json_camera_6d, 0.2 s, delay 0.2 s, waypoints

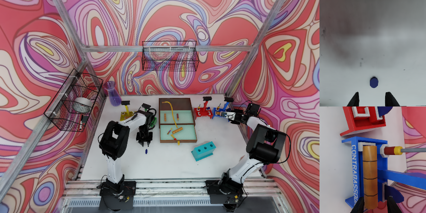R 505 58 961, -18 -13 97, 17 -98 -10, 28. L -95 259 882, 1 85 53, 100 -2 0, 29. Camera 885, -1 -64 -77
{"right": {"position": [0.505, 0.058, 0.961], "rotation": [-0.967, -0.150, -0.204, 0.174, -0.979, -0.102], "gripper": 0.028}, "left": {"position": [-0.095, 0.259, 0.882], "rotation": [-0.013, -0.533, 0.846, 1.000, -0.017, 0.004], "gripper": 0.029}}

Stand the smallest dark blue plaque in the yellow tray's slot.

{"right": {"position": [0.505, 0.058, 0.962], "rotation": [-0.969, -0.144, -0.201, 0.169, -0.980, -0.110], "gripper": 0.028}, "left": {"position": [-0.093, 0.258, 0.876], "rotation": [0.004, -0.522, 0.853, 1.000, -0.012, -0.012], "gripper": 0.030}}
